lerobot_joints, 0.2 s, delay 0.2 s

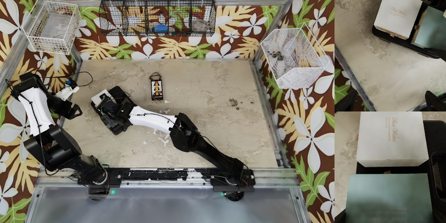R joints 66 148 137 -42 17 19, 292 264 85, 48 42 -77, 66 -75 1, 91. L joints 34 84 81 -78 19 61, 257 420 199, 29 -17 -94, -48 -88 1, 94. Camera -170 -22 928, 49 2 -87, 1 -100 -2
{"right_j1.pos": 66.4, "right_j2.pos": 147.9, "right_j3.pos": 136.9, "right_j4.pos": -41.8, "right_j5.pos": 16.6, "right_j6.pos": 19.3, "right_grip.pos": 97, "left_j1.pos": 34.3, "left_j2.pos": 83.9, "left_j3.pos": 81.0, "left_j4.pos": -77.8, "left_j5.pos": 18.7, "left_j6.pos": 61.3, "left_grip.pos": 100}

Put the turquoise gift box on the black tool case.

{"right_j1.pos": 66.3, "right_j2.pos": 147.9, "right_j3.pos": 135.8, "right_j4.pos": -41.0, "right_j5.pos": 16.8, "right_j6.pos": 19.0, "right_grip.pos": 100, "left_j1.pos": 34.3, "left_j2.pos": 83.8, "left_j3.pos": 81.0, "left_j4.pos": -77.8, "left_j5.pos": 18.7, "left_j6.pos": 61.3, "left_grip.pos": 100}
